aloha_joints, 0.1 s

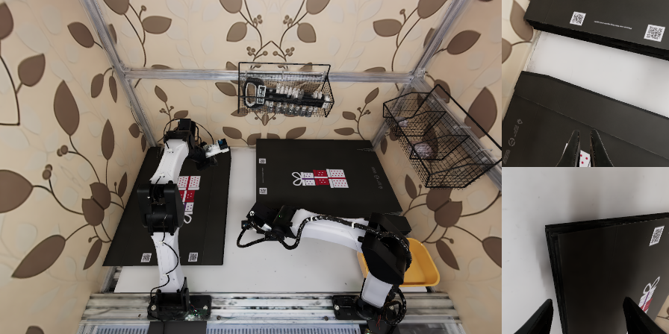R joints 58 105 73 -42 27 -35, 268 -13 85, 52 -3 -85, 85 0 52, 66. L joints -1 124 117 -63 29 69, 495 220 172, 32 -48 -82, -93 -31 -19, 9. Camera -123 79 885, 64 -1 -77, -1 -100 1
[-0.009, 2.156, 2.049, -1.094, 0.507, 1.202, 0.09, 1.020, 1.838, 1.270, -0.740, 0.471, -0.606, 0.71]

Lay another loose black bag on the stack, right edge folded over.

[-0.009, 2.156, 2.049, -1.094, 0.507, 1.202, 0.09, 0.990, 1.872, 1.273, -0.718, 0.387, -0.630, 0.71]
